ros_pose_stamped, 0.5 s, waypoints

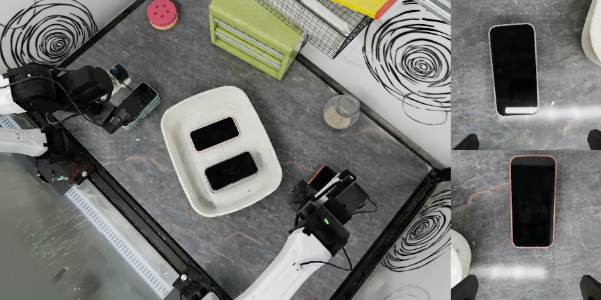R 373 -331 144, 32 0 -95, 0 -100 0, 93. L 201 231 148, 33 0 -94, 1 -100 0, 94. Camera 187 -200 902, 18 17 -97, 68 -73 0
right_pose: {position: {x: 0.3726, y: -0.3309, z: 0.1443}, orientation: {x: -0.987, y: 0.001, z: -0.161, w: 0.002}}
right_gripper: {position: 0.0930}
left_pose: {position: {x: 0.2014, y: 0.2315, z: 0.1479}, orientation: {x: -0.986, y: -0.003, z: -0.168, w: 0.001}}
left_gripper: {position: 0.0936}

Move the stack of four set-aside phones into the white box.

right_pose: {position: {x: 0.3748, y: -0.3302, z: 0.1450}, orientation: {x: -0.986, y: 0.000, z: -0.166, w: 0.004}}
right_gripper: {position: 0.0940}
left_pose: {position: {x: 0.2012, y: 0.2315, z: 0.1478}, orientation: {x: -0.986, y: -0.003, z: -0.167, w: 0.001}}
